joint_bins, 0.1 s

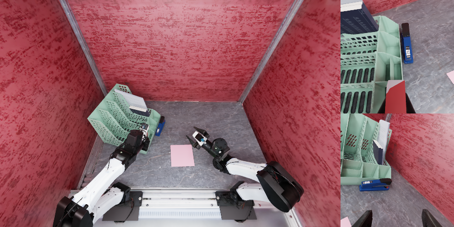R joints 33 76 20 56 -11 -26, 307 -76 200, 73 68 -2, 61 -65 45, 61. L joints -23 55 36 -18 -8 2, 297 203 165, 78 -18 -60, -31 -94 -11, 10. Camera -120 64 894, 64 -1 -77, 0 -100 1

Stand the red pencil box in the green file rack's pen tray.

128 128 128 128 128 128 173 127 128 127 129 127 128 0
